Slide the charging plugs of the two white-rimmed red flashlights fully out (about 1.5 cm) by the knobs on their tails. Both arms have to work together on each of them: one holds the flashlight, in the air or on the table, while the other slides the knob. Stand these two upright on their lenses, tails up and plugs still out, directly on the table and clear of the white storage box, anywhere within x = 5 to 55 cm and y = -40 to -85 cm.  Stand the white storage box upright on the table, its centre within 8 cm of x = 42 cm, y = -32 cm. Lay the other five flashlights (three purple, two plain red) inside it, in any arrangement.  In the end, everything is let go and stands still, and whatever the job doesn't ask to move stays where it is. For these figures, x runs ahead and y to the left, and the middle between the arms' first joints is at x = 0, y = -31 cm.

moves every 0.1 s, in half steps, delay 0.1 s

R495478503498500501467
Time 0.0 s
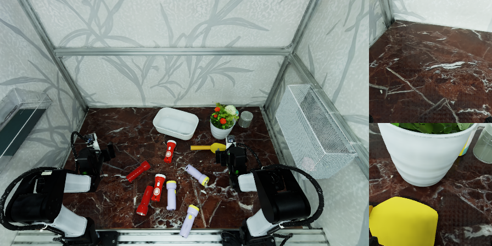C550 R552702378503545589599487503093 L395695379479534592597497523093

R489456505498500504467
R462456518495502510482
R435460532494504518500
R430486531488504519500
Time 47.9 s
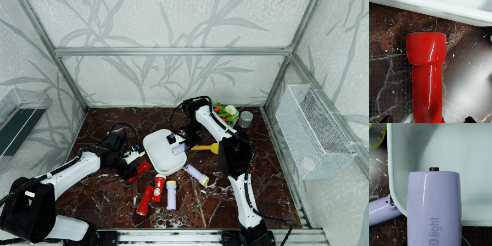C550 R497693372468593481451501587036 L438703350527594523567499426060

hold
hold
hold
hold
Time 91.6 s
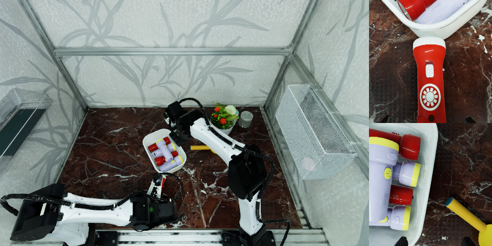C550 R495679378489590541575480563045 L468701322500572570597515484060

R597448478513482471474
R596450477510482470486
R597454474509482469500
R598458468509482469500
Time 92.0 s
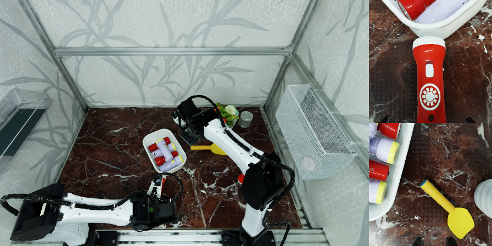C550 R508671376494588547567469568020 L468701322500572570597515484060

R597462464508482467500
R595462460508482467500
R595464460507482465500
R594468459507484465500
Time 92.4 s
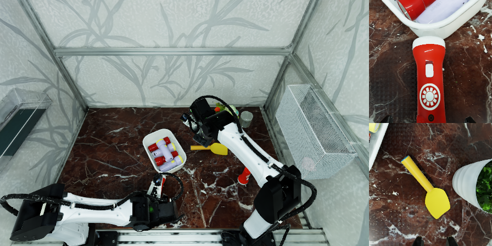C550 R521665371500586551555458572020 L468701322500572569597515484060

R596472453504484465500
R594476450503484463500
R593476448503484463500
R590480445500484462500
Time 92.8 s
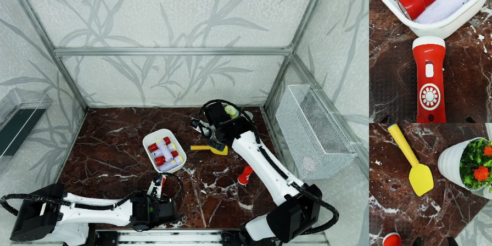C550 R533660365507583555542448574020 L468701322500572569597515484060

R591484442499484461500
R587488442499484461500
R585492436497484460500
R582494436496484458500
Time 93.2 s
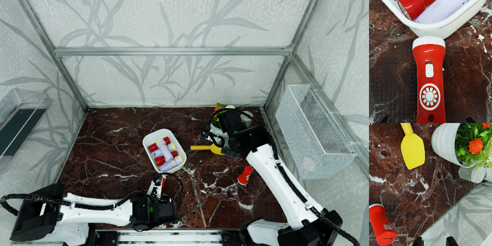C550 R546658356514580558528441576020 L468701322500572569597515484060

R577496439495486461500
R556500457493492469500
R549502461492494472500
R545506466492494475500
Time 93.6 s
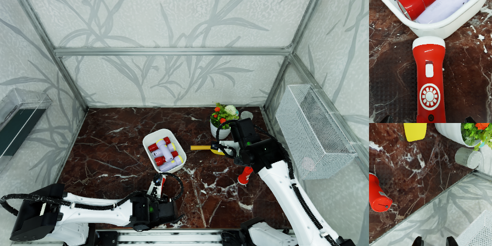C550 R555656349521578559513438577020 L468701322500572569597515484060

R546508460493496476500
R543502462494496478500
R535500469496498482500
R531504474494498483500
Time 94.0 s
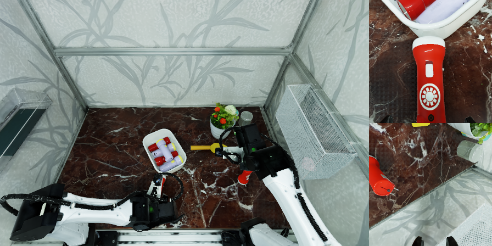C550 R559656344525576560505438578020 L468701322500572569597515484060

R528506476492500484500
R528506476493500485500
R528504476493500485500
R529506475495502484500
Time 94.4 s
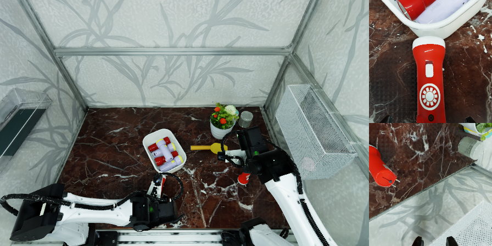C550 R561657342527576559500438579020 L468701322500572569597515484060

R522504479494502487500
R518504484495504489500
R516502488495504491500
R514502489496504493500
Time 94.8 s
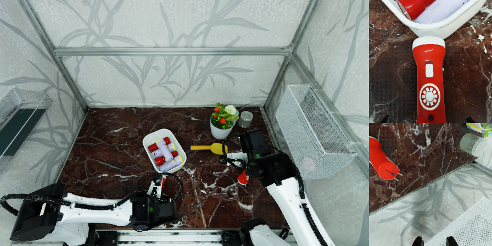C550 R563657341529575559498439579020 L468701322500572569597515484060

R513502490496504493500
R513502490497504495500
R511502491497504495500
R509502495
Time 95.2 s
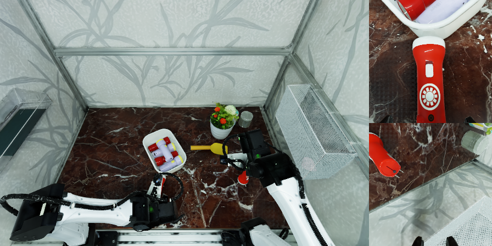C550 R564657340530575558497439580020 L468701322500572569597515484060

R505500497
hold
hold
hold
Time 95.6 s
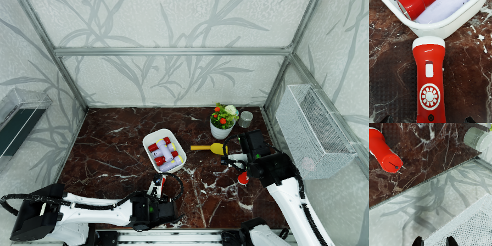C550 R565657339532575557497440580020 L468701322500572569597515484060

hold
L501512509
L502526518
L500548535
L493572549
L490568537500500507500
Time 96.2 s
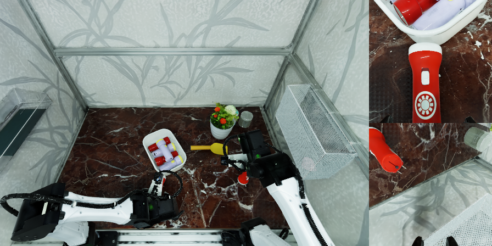C550 R565657339532575557497440580020 L469701324502571570598512484060

L498560532499504505500
L506550529
L503548531
L493550527
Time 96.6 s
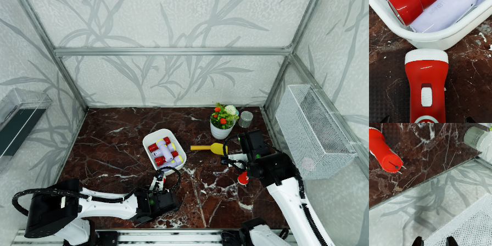C550 R565657339532575557497440580020 L468710331501571570598514485060

L494540518
L496534512
L494528506498502504494
L491526501499500505494
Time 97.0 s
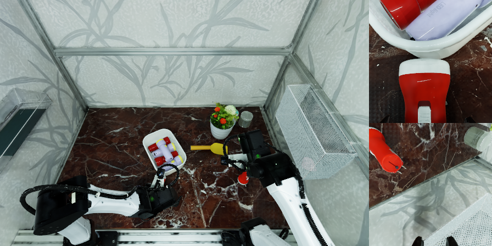C550 R565657339532575557497440580020 L469713335502571570598513484059

L487524498497500507500
L486524497497500507500
L486522497497500507500
L486522497497500507500
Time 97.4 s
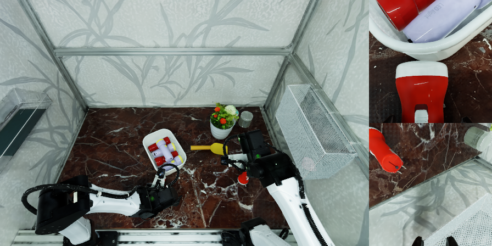C550 R565657339532575557497440580020 L469714335502571570598513484055

L486520497497500507494
L490514499498500504494
L496506500
hold
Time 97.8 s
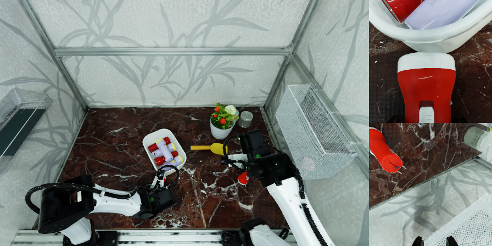C550 R565657339532575557497440580020 L468716335500572569597515484049

hold
hold
L500500500500500500494
L500500500500500500494
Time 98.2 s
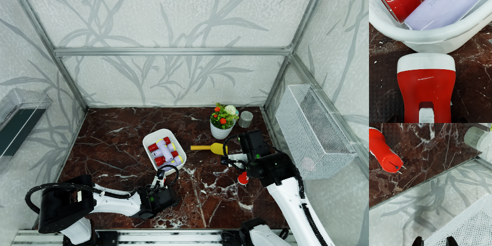C550 R565657339532575557497440580020 L468716335500572569598515484048

hold
hold
hold
hold
L500500500500500500460
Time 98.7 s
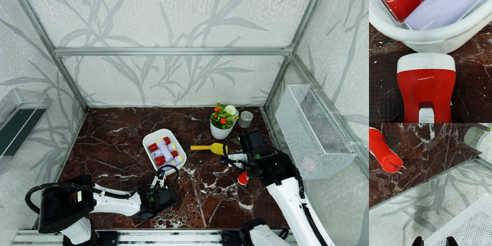C550 R565657339532575557497440580020 L468716335500572569598515484044

L500500500501500502460
L500500500501500502464
L500500500501500502464
L500500500501500502464
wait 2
L500486488
L499472479
L498446466
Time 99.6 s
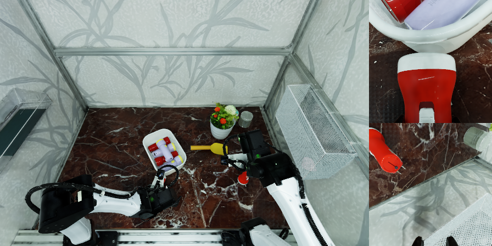C550 R565657339532575557497440580020 L468716334500572569597516484037

L501422455
L503420463503496493490
L506408475500492493490
L501406483496488498490
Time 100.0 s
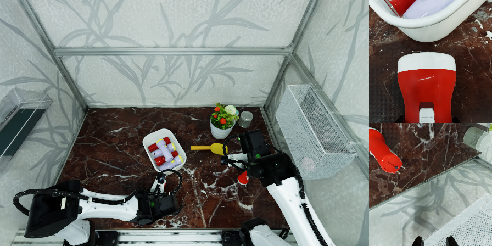C550 R564657339532575557497440580020 L469710328501573568597517480037

L502400485493486497490
L509396495486484497490
L508402505479482496490
L506412510475482497490
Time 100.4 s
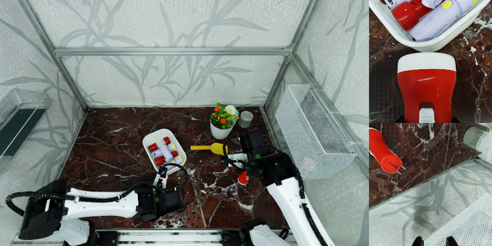C550 R564657339532575557497440580020 L473695327499576565598514485037

L504428521467478499490
L501442525459478502490
R477504509503494501500 L503456528453476500490
R456506520504488500500 L502464527453474496490
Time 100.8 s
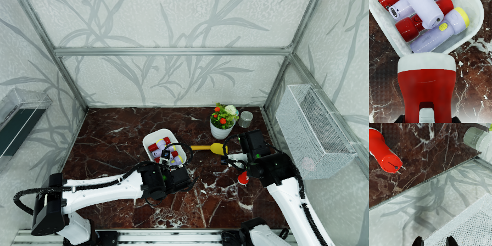C550 R564657339532575558497440580020 L478683333495584554599509495037

R431510526507484500500 L497484518455478495490
R420512526509484499500 L496500512458480493490
R427512523509488499500 L494506506463482492490
R431514517512490500500 L498510504469484491490
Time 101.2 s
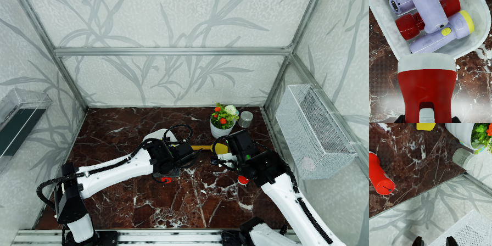C550 R553658343524574563489438577020 L479681340492593536600507506037

R429514511513490499500 L501510506472484489490
R421514506514488501500 L502512508477484489490
R421518501512488500500 L502510508479486489490
R422520499513488502500 L503506505484488489490
